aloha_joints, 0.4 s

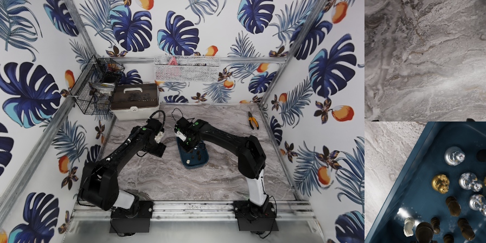R joints 49 118 100 -61 1 5, 298 26 108, 14 14 -98, 68 -73 0, 13. L joints -22 82 62 -58 0 0, 267 201 126, 18 -7 -98, -36 -93 0, 72. Camera -127 58 887, 62 0 -78, 0 -100 0
[-0.377, 1.439, 1.090, -1.016, -0.001, -0.005, 0.77, 0.855, 2.053, 1.750, -1.058, 0.024, 0.089, 0.13]

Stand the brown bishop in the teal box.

[-0.377, 1.439, 1.090, -1.016, -0.001, -0.005, 0.77, 0.853, 2.096, 1.582, -0.848, 0.022, 0.086, 0.09]
